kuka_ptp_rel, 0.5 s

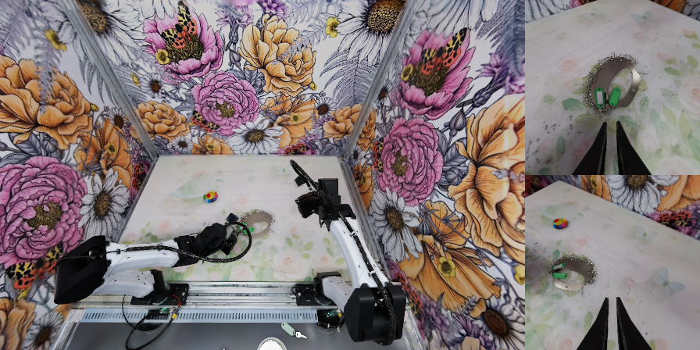R joints 3 62 49 -35 -23 -22, 298 -224 189, 61 41 -67, 56 -83 0, 11. L joints -60 74 28 5 -16 -14, 206 35 81, 60 -49 -64, -63 -77 0, 13. Camera -149 -83 875, 65 1 -76, 0 -100 0

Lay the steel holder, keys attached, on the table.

R: GRIP(10.8)
L: PTP_REL {A1 0.07, A2 0.05, A3 0.14, A4 -0.14, A5 0.18, A6 0.03}
L: GRIP(12.3)
